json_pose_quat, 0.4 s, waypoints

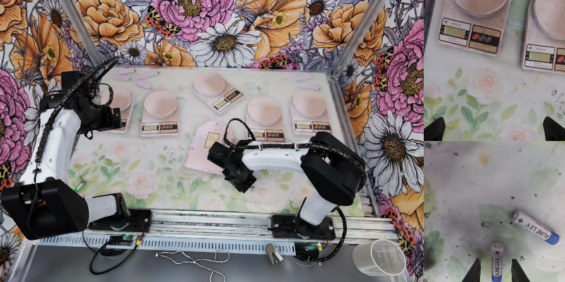R 145 -94 21, 7 -8 -99, -69 -72 1, 29. L 266 362 194, 40 8 -91, 21 -98 0, 93. Camera -167 -12 842, 51 2 -86, 4 -100 0
{"right": {"position": [0.145, -0.094, 0.021], "rotation": [0.026, 0.926, -0.374, 0.046], "gripper": 0.029}, "left": {"position": [0.266, 0.362, 0.194], "rotation": [0.020, -0.973, -0.102, -0.207], "gripper": 0.093}}

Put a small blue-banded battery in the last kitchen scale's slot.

{"right": {"position": [0.144, -0.094, 0.010], "rotation": [0.032, 0.924, -0.378, 0.043], "gripper": 0.030}}
